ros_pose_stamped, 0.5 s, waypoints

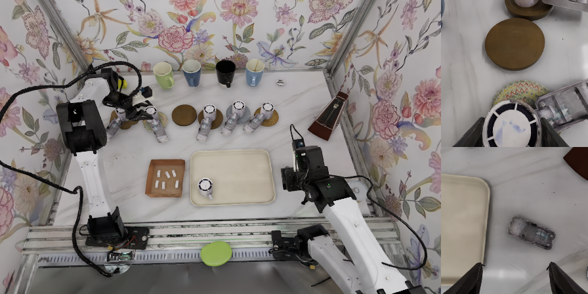R 214 -266 126, 56 -1 -83, 16 -98 11, 69. L 485 288 57, 18 -67 -72, -98 -21 -6, 53. Camera -137 -41 878, 50 3 -87, 7 -100 0
right_pose: {position: {x: 0.2139, y: -0.2665, z: 0.1256}, orientation: {x: 0.952, y: 0.092, z: 0.289, w: 0.032}}
right_gripper: {position: 0.0691}
left_pose: {position: {x: 0.4851, y: 0.2877, z: 0.0574}, orientation: {x: 0.713, y: -0.591, z: 0.309, w: 0.217}}
left_gripper: {position: 0.0527}

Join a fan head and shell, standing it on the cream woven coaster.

right_pose: {position: {x: 0.2275, y: -0.2916, z: 0.1316}, orientation: {x: 0.957, y: -0.150, z: 0.247, w: 0.040}}
right_gripper: {position: 0.0695}
left_pose: {position: {x: 0.4780, y: 0.2774, z: 0.0584}, orientation: {x: 0.702, y: -0.582, z: 0.321, w: 0.257}}
left_gripper: {position: 0.0120}
